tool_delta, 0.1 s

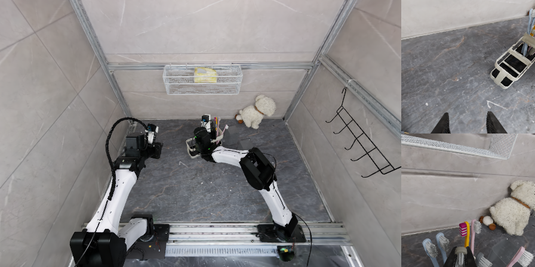R 57 669 644, 34 4 94, 93 -14 -33, 9. L -212 634 472, 21 57 79, 97 1 -26, 33. Camera 877, 0 76 65, 100 1 0

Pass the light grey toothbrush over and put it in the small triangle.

R493500498499500500491 L500500500500500500501
